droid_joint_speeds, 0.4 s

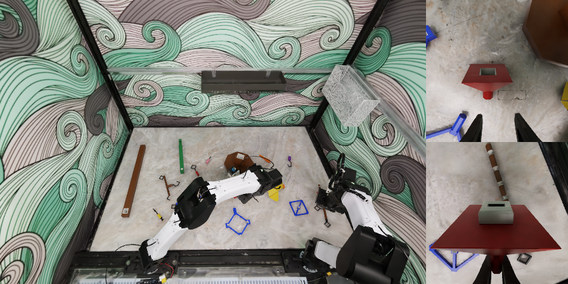R joints -26 68 41 -49 1 2, 202 -408 71, 22 -13 -97, -48 -88 1, 12. L joints -63 131 114 -73 -24 -103, 263 -60 72, 36 19 -91, 62 -78 8, 39. Camera -135 75 876, 65 -1 -76, -1 -100 1

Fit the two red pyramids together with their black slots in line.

[-0.05, 0.01, 0.01, 0.01, -0.03, -0.04, 1.00, -0.01, 0.03, 0.03, -0.01, 0.00, -0.01, 0.59]
